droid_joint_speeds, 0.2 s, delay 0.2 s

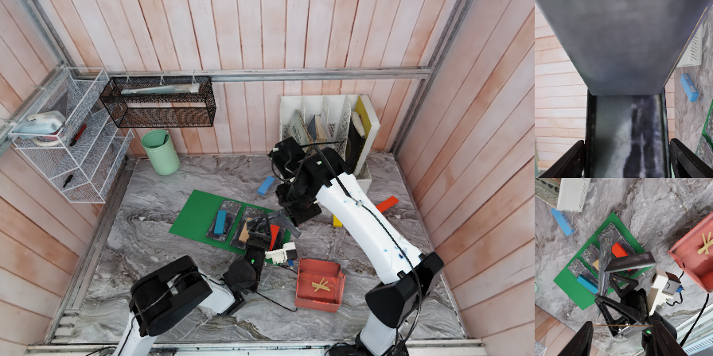R joints 30 98 112 -87 3 95, 311 -140 269, 26 10 -96, -88 -39 -28, 51. L joints -58 128 52 86 -38 103, 354 -67 146, 93 -33 14, 17 8 -98, 75. Camera -77 -55 889, 63 -4 -78, -9 -100 -2

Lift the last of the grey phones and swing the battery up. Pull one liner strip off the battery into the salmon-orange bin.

[0.01, 0.00, 0.00, -0.01, -0.01, -0.01, 0.55, 0.01, 0.01, 0.01, 0.00, 0.01, 0.00, 0.35]
